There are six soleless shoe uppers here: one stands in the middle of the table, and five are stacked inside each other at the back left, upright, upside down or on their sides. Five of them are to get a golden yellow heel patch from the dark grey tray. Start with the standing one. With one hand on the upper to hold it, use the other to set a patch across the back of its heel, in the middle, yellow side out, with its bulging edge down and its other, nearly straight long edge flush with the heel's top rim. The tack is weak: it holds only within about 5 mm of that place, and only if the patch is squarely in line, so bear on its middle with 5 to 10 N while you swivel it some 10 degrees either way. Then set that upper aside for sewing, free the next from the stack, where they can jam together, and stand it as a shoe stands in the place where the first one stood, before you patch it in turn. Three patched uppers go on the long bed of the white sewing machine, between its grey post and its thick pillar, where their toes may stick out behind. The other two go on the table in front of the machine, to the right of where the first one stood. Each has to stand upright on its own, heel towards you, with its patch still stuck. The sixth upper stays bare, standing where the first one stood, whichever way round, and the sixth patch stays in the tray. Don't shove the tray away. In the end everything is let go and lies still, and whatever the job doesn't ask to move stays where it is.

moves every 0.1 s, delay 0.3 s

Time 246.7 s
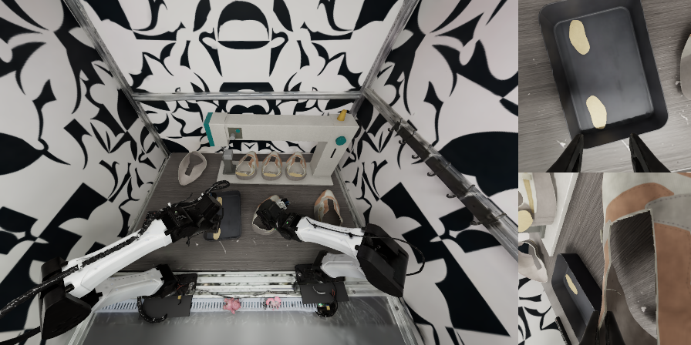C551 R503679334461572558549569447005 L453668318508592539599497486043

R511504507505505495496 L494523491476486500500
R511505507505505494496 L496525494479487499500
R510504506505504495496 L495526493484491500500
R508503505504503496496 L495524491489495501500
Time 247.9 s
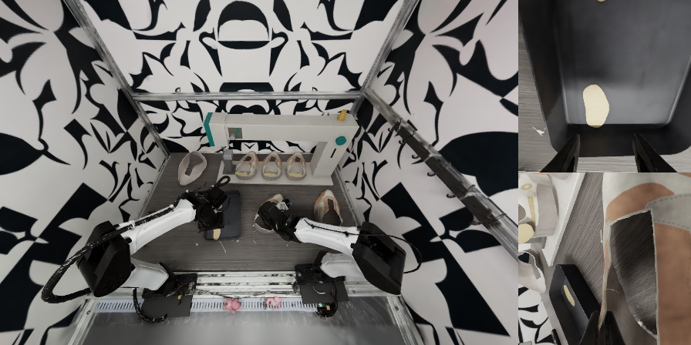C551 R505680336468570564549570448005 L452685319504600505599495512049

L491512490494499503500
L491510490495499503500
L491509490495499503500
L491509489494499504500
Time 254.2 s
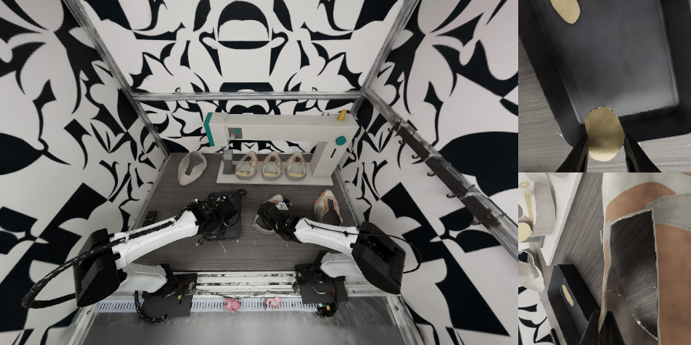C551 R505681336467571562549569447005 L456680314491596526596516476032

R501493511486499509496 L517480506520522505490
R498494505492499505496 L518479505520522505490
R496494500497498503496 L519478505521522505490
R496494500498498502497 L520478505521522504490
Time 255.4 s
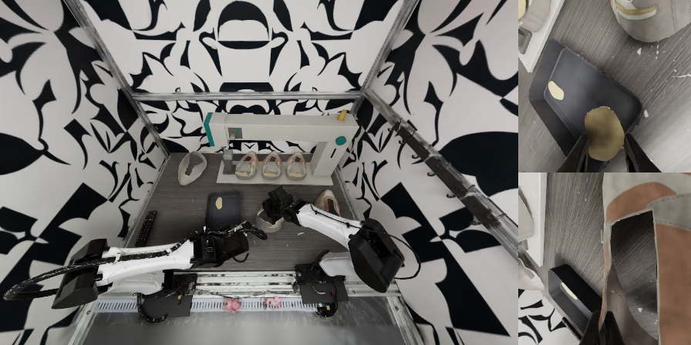C551 R508680339457581541543558431005 L472675309509576565553551433032

R498495504 L529475506524517503490
R498495504 L530476507525516503490
R499496504 L532477508526514503490
R499496504 L533478508526512503490
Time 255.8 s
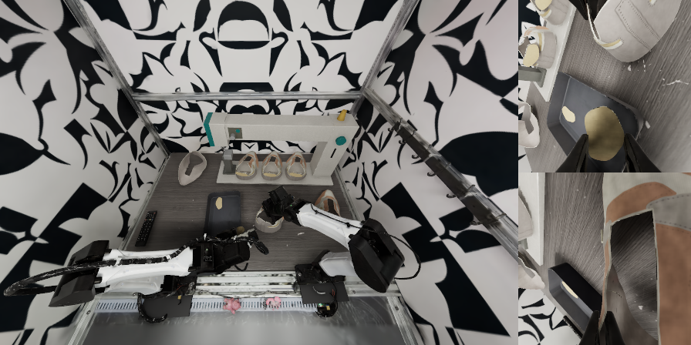C551 R508680339457580541542558430005 L479672309520566573534565432032

R499496503 L534477508527511503490
R499497503 L535476508527510502490
R500498502 L534476507526510502490
R500498502 L533476506526509502490
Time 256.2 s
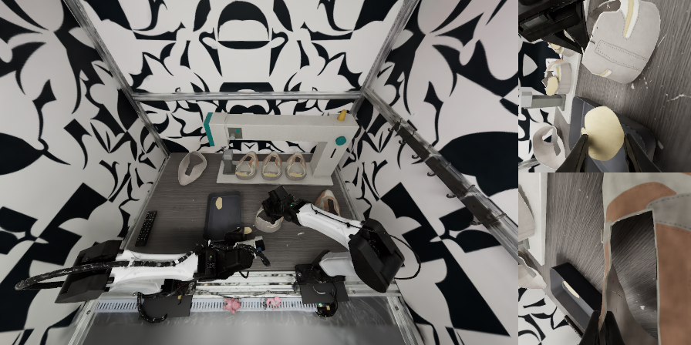C551 R507679339456580541541559430005 L486672309528552580517580442032

L531474505525509501490
L528474504522508500490
L522473503518505497490
L516476503514504497490
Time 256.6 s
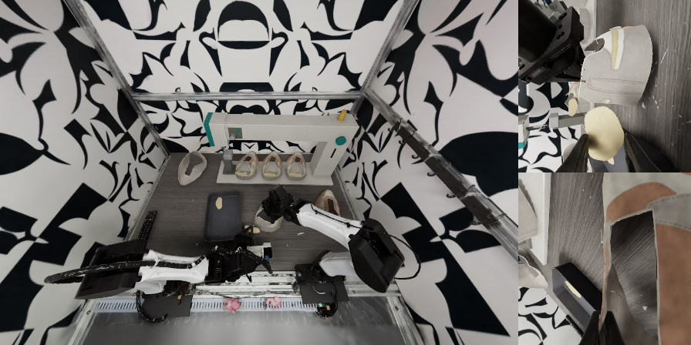C551 R507679340456579542541560431005 L495673311535538586501591460032

L512482502511502498490
L509488501509502500490
L508491501508502501490
L507492501508501502490
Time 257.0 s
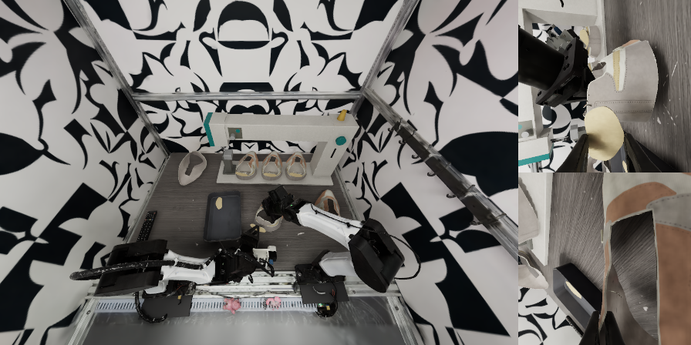C551 R507679340456579543541560431005 L500672311541527587493596474032

L507492501507501501490
L506491501506501500490
L504488501505500499490
L503486500504500497490
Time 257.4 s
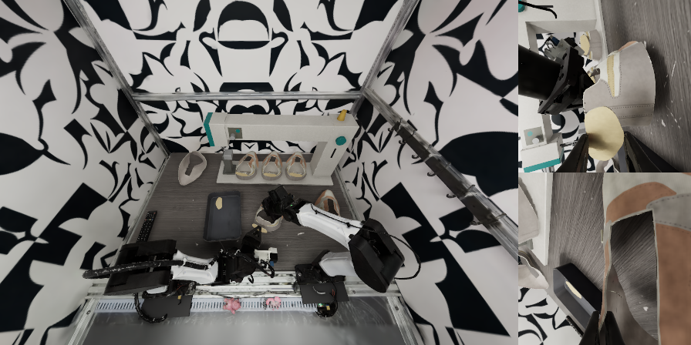C551 R507679340456579543541560431005 L502673312542524588485597481032

L503487500503499496490
L503488500502499495490
L503488501502499494490
L503488500502499494490
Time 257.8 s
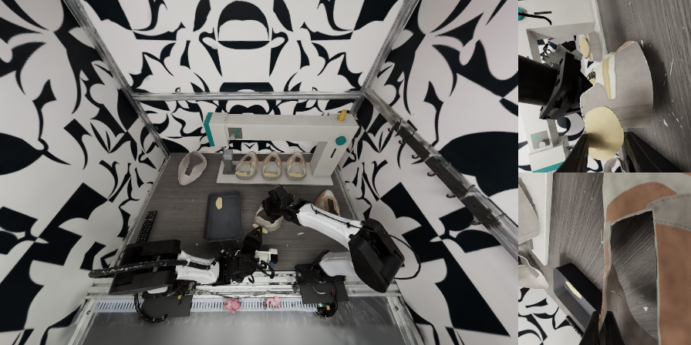C551 R507679340456579543541560431005 L502674312542523588480597484032

L502489500502499495490
L501492500501499496490
L501495500
L501497500
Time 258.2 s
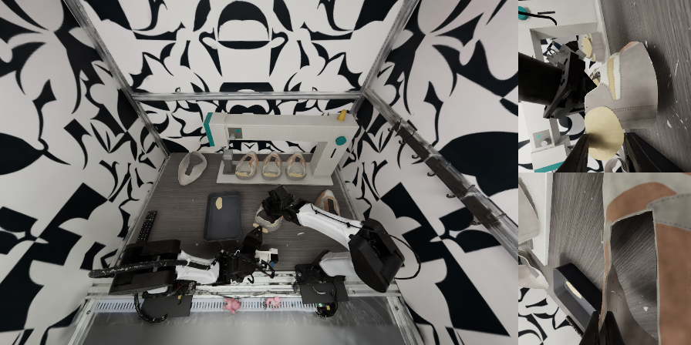C551 R507679340456579543541560431005 L503672312542521588482597485032

L501497500
L501498500
hold
hold
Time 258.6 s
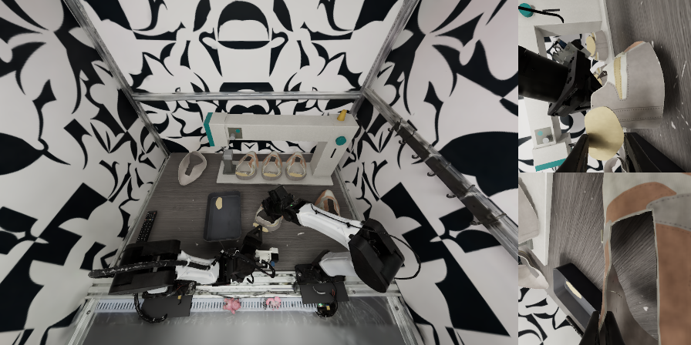C551 R507679340456579543541560431005 L503671312542520589484598486032

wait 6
L502500504
L502501507498499500490
L502502510
L502503508
L500506509
L501507508497500501490
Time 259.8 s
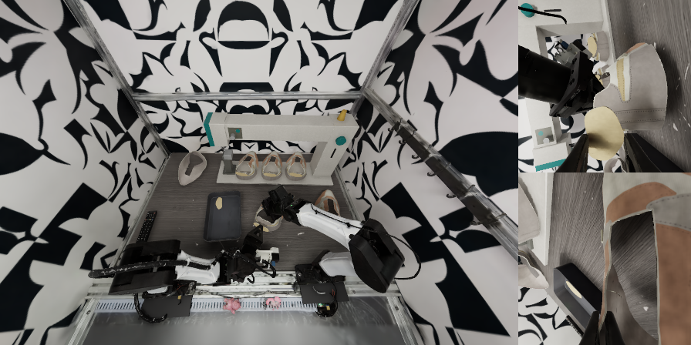C551 R507679340456579543541560431005 L504670312542519589485598486032

L501507510497499501490
L502507510497499501490
L501508507497500502490
L500510504498500502490
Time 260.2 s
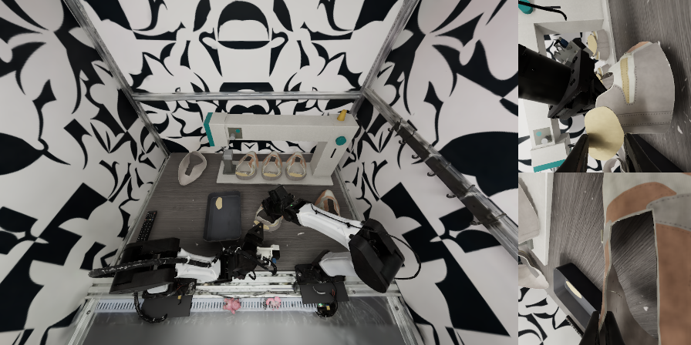C551 R507679340456579543541560431005 L504670314541520589486598484032

L500510502498501502490
L500509502
L500509502
L499509503
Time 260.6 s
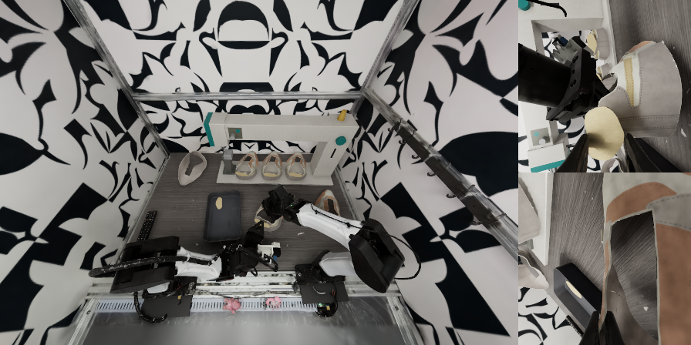C551 R507679340456579543541560431005 L504670316540521589486598483032

L499508502
L499508502
L499507501
L498506501
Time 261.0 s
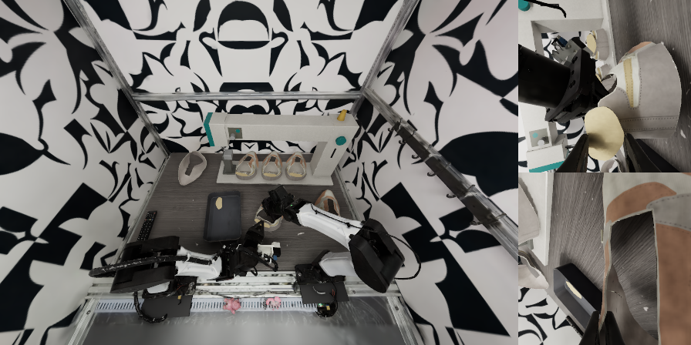C551 R507679340456579543541560431005 L505670316541521589487598483032

R499500498 L498504501
hold
hold
hold
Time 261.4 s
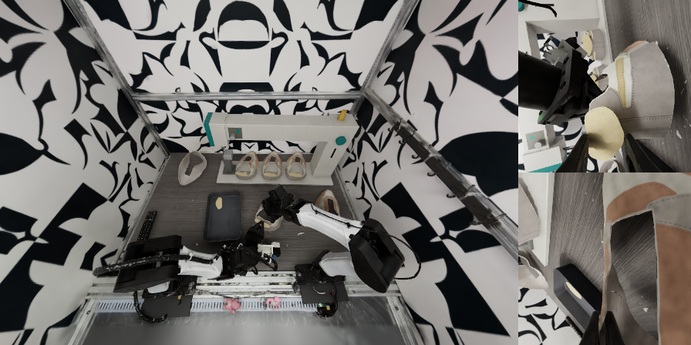C551 R507679340457579543541560431005 L505672317541523588485597482032

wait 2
L500499501501499501490
L500500504502498501490
L501500506503499501490
L502500508503499500490
L502499509504500500490
L501499511504500500490
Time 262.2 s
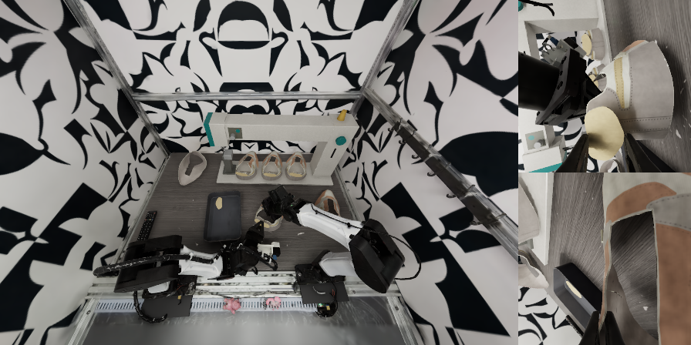C551 R507679340456579543541560431005 L505673317541523588485597482032

L501501517505502500490
L501501523507503499490
R498500498 L501502527508503498490
R495501494497497501497 L499503530508503499490
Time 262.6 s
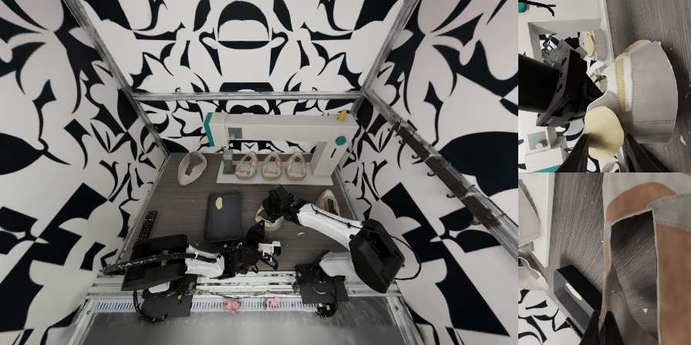C551 R508679341458579544541560431005 L506673318542520589485598484032

R491503489496495502497 L498505533508502500490
R487503485494493503497 L495507535508501501490
R486504483493492504497 L493507533507499503490
R482505478491491505497 L491507531506497506490
